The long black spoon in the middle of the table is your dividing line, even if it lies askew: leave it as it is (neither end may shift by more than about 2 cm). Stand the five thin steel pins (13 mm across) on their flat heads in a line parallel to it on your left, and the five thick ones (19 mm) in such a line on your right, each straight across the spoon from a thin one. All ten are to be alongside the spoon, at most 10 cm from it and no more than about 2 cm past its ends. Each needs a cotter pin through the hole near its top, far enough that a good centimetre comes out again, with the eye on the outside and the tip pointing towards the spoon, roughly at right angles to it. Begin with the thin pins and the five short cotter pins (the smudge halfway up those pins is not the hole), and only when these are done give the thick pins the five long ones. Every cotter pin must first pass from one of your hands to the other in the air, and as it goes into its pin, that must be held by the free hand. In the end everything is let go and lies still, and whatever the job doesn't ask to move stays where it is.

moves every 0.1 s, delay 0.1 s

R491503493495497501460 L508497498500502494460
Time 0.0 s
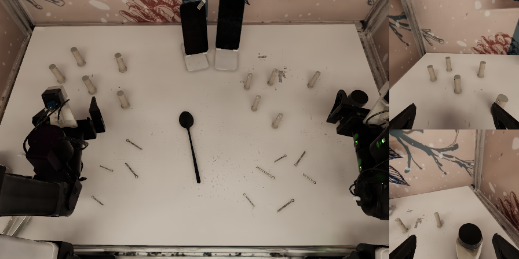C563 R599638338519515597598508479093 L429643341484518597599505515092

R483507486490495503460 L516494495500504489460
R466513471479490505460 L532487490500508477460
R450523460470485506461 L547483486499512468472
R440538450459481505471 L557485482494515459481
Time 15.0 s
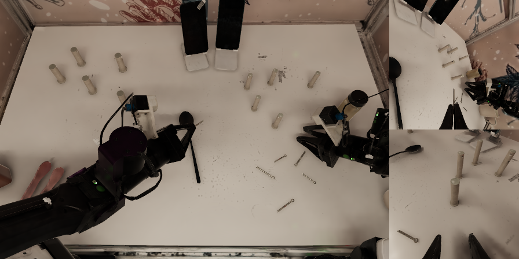C563 R572666327433551553562500578035 L502635318566531568556419482002

R482505530502506499500 L506483486500506500499
R480506531503505499500 L507486484498507501499
R483502530504504498500 L506500486496506504499
R486498529505503498500 L504511489495505505499
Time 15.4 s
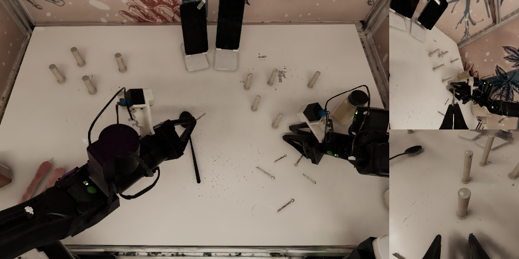C563 R563670330431552550561505579035 L502626317569524568552418477002

R491495527506503497500 L502516492495504505499
R494496523506503497500 L503515492496504505499
R497497518505502497500 L503513493497503504499
R498497516505502497500 L502512494497503504499
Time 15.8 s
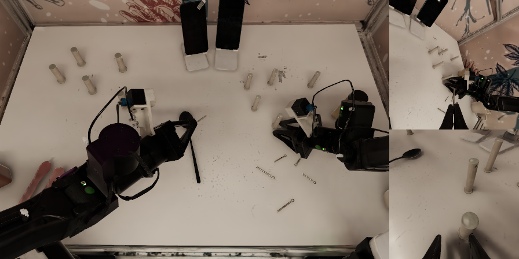C563 R558671334430552550560505580035 L502626316569527567553418478002

R501496516505502497500 L502510495498503503499
R503495515505503497500 L501508496498502502499
R504495514505503497500 L501506498
R504496513505503497500 L500505499
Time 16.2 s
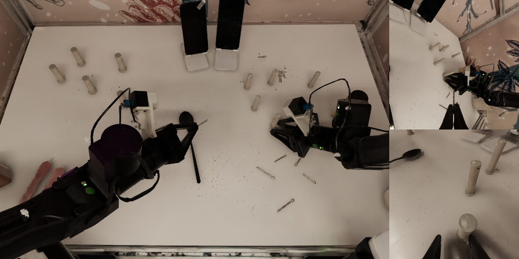C563 R557671335430552549560505580035 L503628315570529565554419478002

R504496513505503497500 L500505499
R504495513505503497500 L500503499
R504496511504502497500 L499503500
R503497508503502498500 L499502500
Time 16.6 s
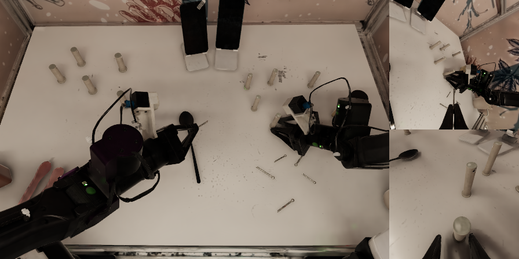C563 R557670337432552551561502579035 L503628314571530564554419478002

R502499504 L499502500
L499502500
L499502500
R499501498
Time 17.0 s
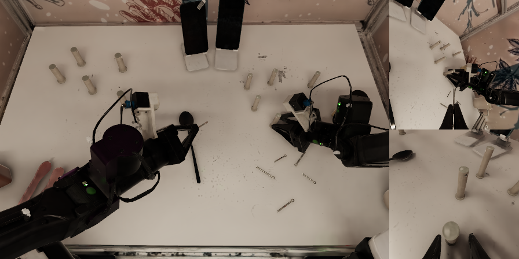C563 R558670338433551554562499578035 L503629314571530564554419478002

R499501498
R499501498
R499501498 L500498501
L500498501
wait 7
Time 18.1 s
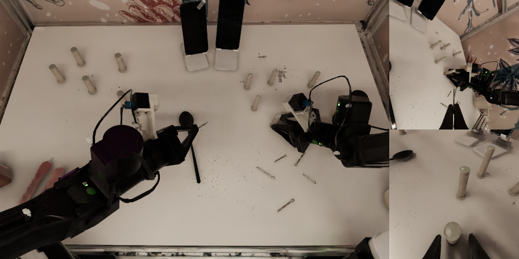C563 R558670338433552554562499578035 L503629314571530564554419478002

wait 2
R507499495
R514499489
R527496482500495500500
R536490478500491499500
